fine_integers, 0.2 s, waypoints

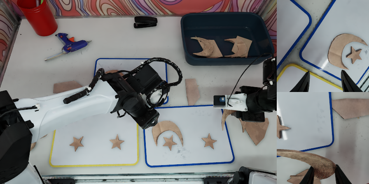R 238 -315 90, 22 16 -96, 98 -7 21, 36. L 218 -31 69, 3 -34 -94, -78 -60 19, 54. Camera -11 -3 718, 45 0 -89, -1 -100 -1
23815,-31470,9049,22333,21186,4243,3636,21839,-3117,6870,25566,-12220,2476,5394

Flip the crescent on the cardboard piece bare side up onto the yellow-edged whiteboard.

24286,-27652,10666,22807,21926,6723,2690,23210,-3193,9246,23655,-12128,4121,5460
